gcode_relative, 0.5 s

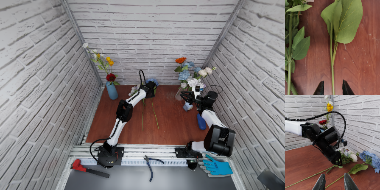R 353 -243 310, 46 89 0, 89 -46 -2, 22. L 500 -18 99, 48 -22 -85, 2 -97 26, 24. Camera -131 64 894, 63 0 -78, 1 -100 1

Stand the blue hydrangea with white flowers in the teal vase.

T1 G91 G1 X0.0 Y0.0 Z0.0 A0.0 B0.0 C0.0 S21.8
T2 G91 G1 X1.0 Y0.4 Z-1.2 A0.2 B-0.1 C0.0 S24.3
